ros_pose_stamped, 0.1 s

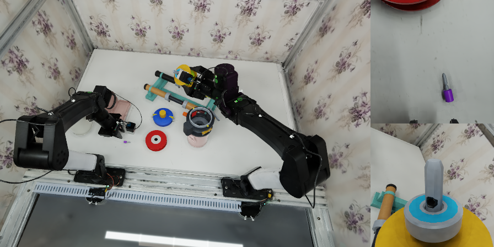R 332 -22 279, 62 74 -25, 68 -34 65, 60. L 182 253 51, -3 -30 -95, -99 15 -2, 24. Camera -188 -47 839, 50 3 -87, 9 -100 2
right_pose: {position: {x: 0.3318, y: -0.0222, z: 0.2790}, orientation: {x: -0.548, y: -0.571, z: -0.609, w: 0.041}}
right_gripper: {position: 0.0598}
left_pose: {position: {x: 0.1816, y: 0.2534, z: 0.0507}, orientation: {x: 0.643, y: -0.750, z: 0.105, w: 0.108}}
left_gripper: {position: 0.0244}

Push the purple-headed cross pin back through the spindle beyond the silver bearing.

right_pose: {position: {x: 0.3318, y: -0.0222, z: 0.2790}, orientation: {x: -0.548, y: -0.571, z: -0.610, w: 0.041}}
right_gripper: {position: 0.0525}
left_pose: {position: {x: 0.1735, y: 0.2543, z: 0.0449}, orientation: {x: 0.639, y: -0.754, z: 0.098, w: 0.114}}
left_gripper: {position: 0.0231}
